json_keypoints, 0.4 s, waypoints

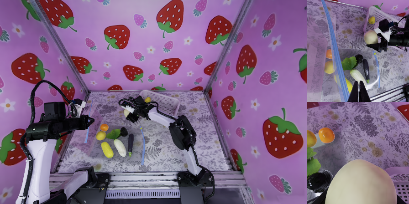R 394 105 136, 31 65 -69, 92 -40 4, 70. L 239 265 318, 59 -36 -72, -14 -93 34, 3. Camera -110 -59 900, 63 -1 -78, -1 -100 0
{"right": {"points": [356.7, 27.0, 219.8, 352.1, 122.9, 134.8, 435.1, 87.1, 138.0]}, "left": {"points": [167.8, 307.3, 405.1, 237.2, 254.0, 322.2, 240.4, 275.3, 314.3]}}

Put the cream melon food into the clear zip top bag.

{"right": {"points": [316.4, 66.2, 218.5, 330.6, 155.3, 135.6, 377.4, 138.2, 140.3]}, "left": {"points": [167.8, 307.2, 405.2, 237.5, 255.3, 321.9, 240.4, 273.9, 315.1]}}
